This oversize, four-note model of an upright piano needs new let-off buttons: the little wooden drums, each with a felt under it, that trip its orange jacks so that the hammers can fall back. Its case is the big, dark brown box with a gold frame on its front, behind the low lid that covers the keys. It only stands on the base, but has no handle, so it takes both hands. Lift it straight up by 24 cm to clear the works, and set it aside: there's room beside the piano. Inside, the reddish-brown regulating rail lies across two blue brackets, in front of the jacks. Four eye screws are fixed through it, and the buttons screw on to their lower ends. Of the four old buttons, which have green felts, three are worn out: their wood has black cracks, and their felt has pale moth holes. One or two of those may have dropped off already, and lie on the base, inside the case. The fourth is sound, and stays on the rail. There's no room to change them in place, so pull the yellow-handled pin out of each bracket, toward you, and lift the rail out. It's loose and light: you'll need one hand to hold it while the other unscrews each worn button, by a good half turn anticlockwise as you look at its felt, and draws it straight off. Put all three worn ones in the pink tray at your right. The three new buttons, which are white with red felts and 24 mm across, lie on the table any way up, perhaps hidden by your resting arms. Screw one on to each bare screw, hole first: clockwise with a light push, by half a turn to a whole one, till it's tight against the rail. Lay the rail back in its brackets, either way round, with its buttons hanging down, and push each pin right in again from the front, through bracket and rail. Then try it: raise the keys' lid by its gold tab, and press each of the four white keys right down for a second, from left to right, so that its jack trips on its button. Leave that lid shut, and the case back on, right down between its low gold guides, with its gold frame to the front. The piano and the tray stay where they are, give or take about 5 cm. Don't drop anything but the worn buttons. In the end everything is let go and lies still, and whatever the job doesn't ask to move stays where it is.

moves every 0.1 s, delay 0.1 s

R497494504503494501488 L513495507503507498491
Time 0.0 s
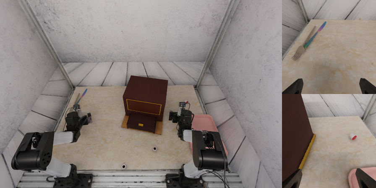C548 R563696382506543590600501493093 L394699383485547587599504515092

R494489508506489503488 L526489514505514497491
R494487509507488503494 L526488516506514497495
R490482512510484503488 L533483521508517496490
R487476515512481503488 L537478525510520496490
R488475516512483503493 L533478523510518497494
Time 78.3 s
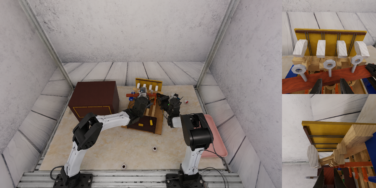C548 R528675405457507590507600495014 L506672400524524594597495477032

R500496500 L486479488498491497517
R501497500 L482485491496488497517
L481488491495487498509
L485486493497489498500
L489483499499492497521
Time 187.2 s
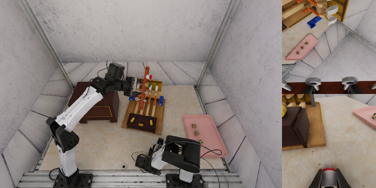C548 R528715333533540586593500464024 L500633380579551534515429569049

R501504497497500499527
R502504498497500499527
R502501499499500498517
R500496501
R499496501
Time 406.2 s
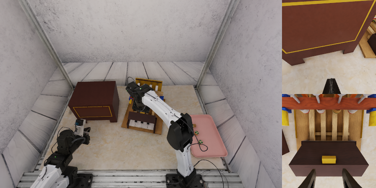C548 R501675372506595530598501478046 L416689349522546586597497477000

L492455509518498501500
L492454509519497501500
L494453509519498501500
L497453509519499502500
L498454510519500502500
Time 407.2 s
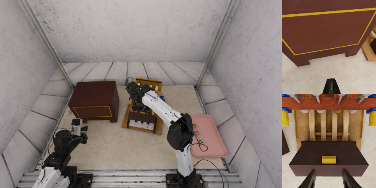C548 R501675372506595530598501478046 L413683350520539590598499479000

L499481506509499501500
L499488504506499500500
L499493502503499500500
L500496501
hold
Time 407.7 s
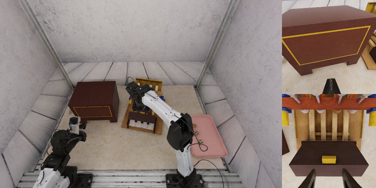C548 R501675372506595530598501478046 L413678351519532593598501480000

hold
hold
hold
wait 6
R500510504494500502500
R500521508489499503500
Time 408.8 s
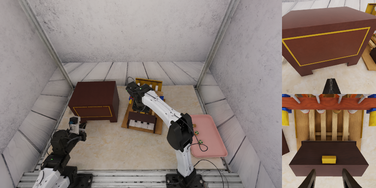C548 R500675372505595530598501478046 L413677351519531593598501480000

R500529509485499503500
R503539507482499501500
R504534500485499499500
R503523496489499499500
R502513495493499499500
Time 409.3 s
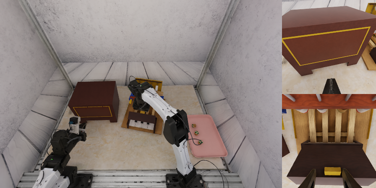C548 R500681375501598520598503478046 L413677351519532593598501480000

R503511496494499499500
R503512497494499499495
R503512497494500499495
R502512497495500499490
R502509499497500499490
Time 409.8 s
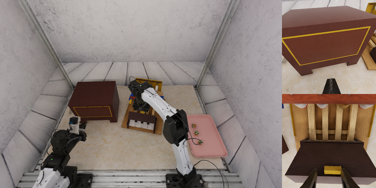C548 R500681374501599517598503479038 L413678351519532593598501480000

R502508500498500499490
R500508500498500499490
R499508501499500500490
R497507501499500500490
R497507502500500500490
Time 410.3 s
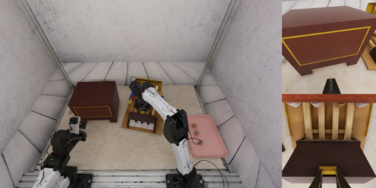C548 R502681374503599515598501478020 L413678351519532593598501480000

R496507503500500501490
R495507503500500501492
R494507503500500501494
R494507503500500501495
R494507503
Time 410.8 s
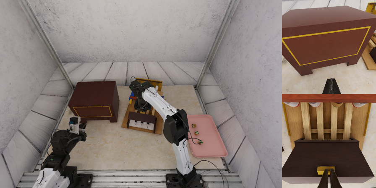C548 R502681374503599515598500478000 L413678351519532593598501480000

R495507502
R495507502
R495507502
R495499500503500502500
R495491498506500503500
R494494494508500503500
R493496490509500502500
R492499486510500501500
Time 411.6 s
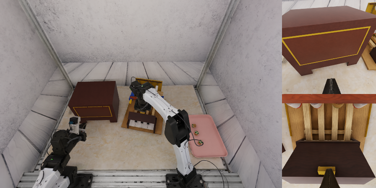C548 R502682373502598519598502479000 L413678351519532593598501480000

R493500486511501500500
R494500489512502500500
R495498495514503500500
R498495500517504500500
R502491501518504500500
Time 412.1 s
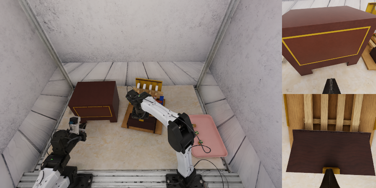C548 R497690365503597523598502482000 L413678351519532593598501480000

R503486498518504500500
R503482497518504500500
R502484496517504500500
R503486496516504500500
R503491496516504499500
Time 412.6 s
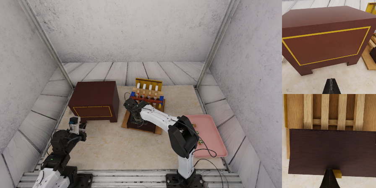C548 R496695362505593536598502481000 L413678351519532593598501480000

R504493498515504499500
R504488500513504499500
R505489501511504500500
R505493500509503499500
R506497498508503498500
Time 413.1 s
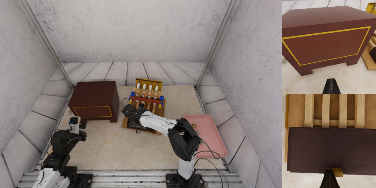C548 R496698362506588546598503481000 L413678351519532593598501480000

R506498497507503498500
R507501497505503498500
R508504495503502497500
R509507494502502497500
R510510491500502496500
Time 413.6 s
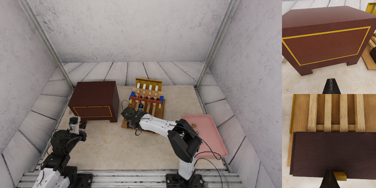C548 R495698363507584554598505480000 L413678351519532593598501480000

R510510491499502496500
R510510491498502496500
R511509491497502496500
R511507488495501496500
R511506487495501496500
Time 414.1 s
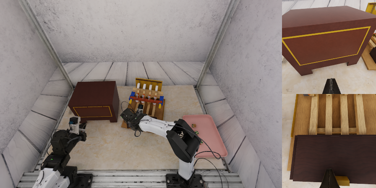C548 R494698365507581558598506479000 L413678351519532593598501480000

R512506487495501496500
R511506487495501496500
R511506487494500496500
R511506487494500496500
R511505487494499495500
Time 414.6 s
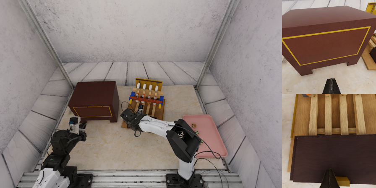C548 R494698365508581558597507478000 L413678351519532593598501480000

R511505487494499495500
R511505487494499495500
R511506487494499495500
R511505487494499495500
R508495490494499495500 L485499502502499500500
R506486493494499495500 L470498504503498500500
R503476495494499495500 L458497505504497500500
R500475499496500497500 L473497504504501500500
R497476503503497500500 L480495504505505501500
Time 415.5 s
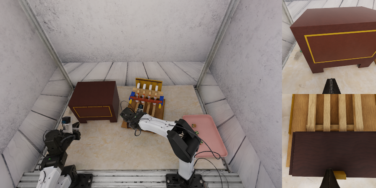C548 R496697361511586550598500479000 L398678353507531595600499492000

R491475509511494504500 L479492504507506501500
R487472513516491507500 L467492505507503502500
R486471514516491507500 L476491505507504502500
R483466517518491509500 L479487508509506503500
R481463520520490510500 L475482511511505504500
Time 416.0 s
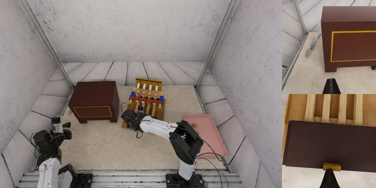C548 R496698359507585552599499487000 L387679355508530595600497493000

R479461520522489512500 L465482512511503504500
R479460520521491511500 L473484510509503504500
R477457521522491512500 L482483520510508505500
R476455521523490513500 L488482530512511505500
R477454520524489514500 L486485539512512504500
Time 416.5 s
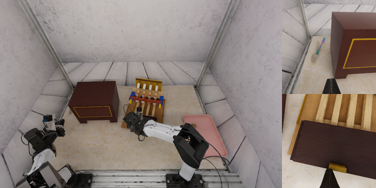C548 R494698359496580560600504500000 L375677362510523597600496491000

R478454520521491513500 L490489529509509504500
R476451521522491514500 L499485530510511504500
R476450521523491514500 L504481535511513504500
R478451519523490514500 L505489543510515502500
R479451519522492513500 L505495532507512500500
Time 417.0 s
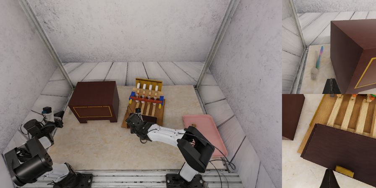C548 R491697359483573566599509514000 L372677377522516596597498478000

R477447520523491515500 L506494531508513499500
R477446520525489516500 L507491533509516499500
R478446519524489516500 L508492533509517498500
R477442520527488517500 L510494533509520496500
R474438521529486518500 L513493531510523495500
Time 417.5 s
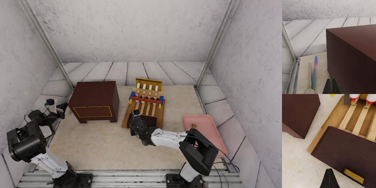C548 R486696359468565569594514531000 L373676392539507592592499461000

R475435521531484520500 L513492534511526495500
R474432521532483521500 L515493533510527494500
R478433521528488519500 L513495518507520496500
R477432519529488519500 L511497504503512497500
R477434518529487519500 L508498494500506498500
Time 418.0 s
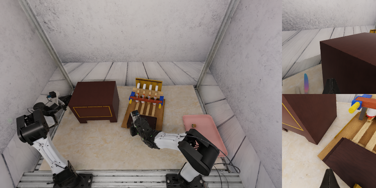C548 R481691360447548570584517551000 L376674405561494579579500439000

R478439517530485519500 L505500495500503499500
R479441517530484519500 L503502496
R477437517532483519500 L502503497
R476434518533482520500 L501505498
R475432522534481521500 L501505498
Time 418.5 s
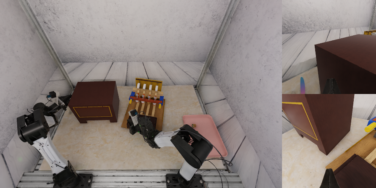C548 R475689363428529563569516571000 L377672404564493577577501436000

R474431527534481521500 L500505499
R479429524531487519500 L500505499
R485430516527493517500 L500504500
R486435522524495515500 L500503500
R483442536523496514500 L499502500
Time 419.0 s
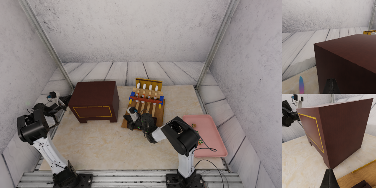C548 R469684368416512552554511584000 L378673404564493577577500436000

R481447548522496513500 L499502500
R485452552519498511500
R487454551517500510500
R487456548516501509500
R490461538514502507500
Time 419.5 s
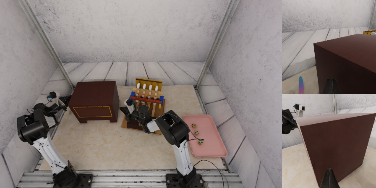C548 R461680385412502548548507588000 L378673403564493577577500436000

R493466534512503506500
R496466532511503506500
R496465533512503506500
R498465531512504506500
R499465527511504506500
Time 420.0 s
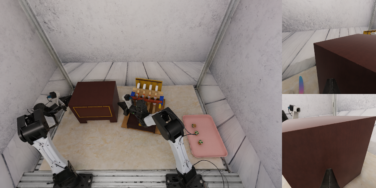C548 R458681393412502547547507588000 L378673403564493577577500436000

R499464524511504506500
R500463523512504506500
R501463523512504506500
R501464523512504506500
R501464523512505506500
